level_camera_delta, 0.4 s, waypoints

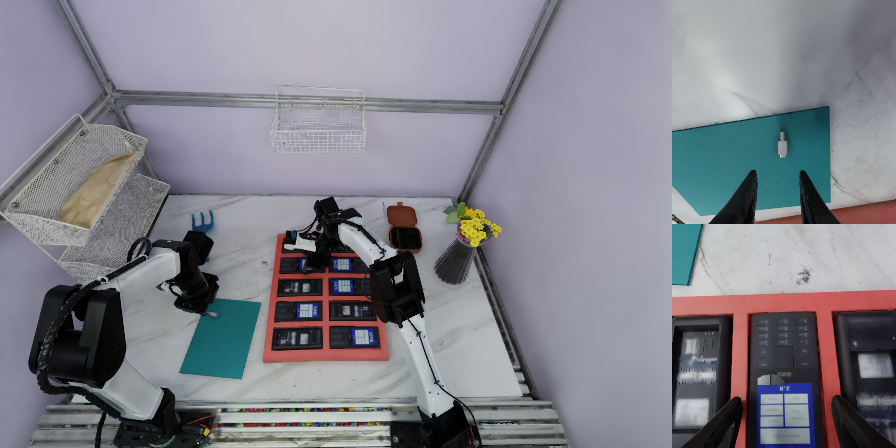R -66 817 545, -57 82 -2, -1 1 100, 67. L -325 803 385, 0 100 -2, 25 2 97, 32. Camera 862, 3 76 65, 100 -3 0

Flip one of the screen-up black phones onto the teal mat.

R499503496500499500501 L500500500500500500501
